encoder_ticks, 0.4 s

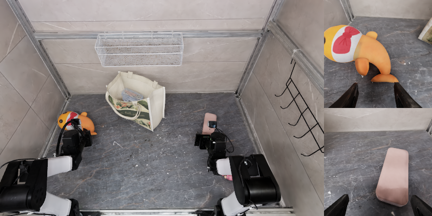R joints 3 88 19 44 2 3, 378 -290 76, 91 2 -42, 1 -100 -3, 93. L joints 4 85 24 32 -8 -1, 382 351 83, 85 19 -49, 20 -98 -5, 52. Camera -130 -61 886, 65 0 -76, 0 -100 -1
2081,3051,2267,2546,2069,2082,93,2098,3011,2319,2406,1958,2034,52

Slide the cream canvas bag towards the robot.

2081,3051,2267,2546,2069,2082,93,2119,3022,2632,2060,2159,2153,50
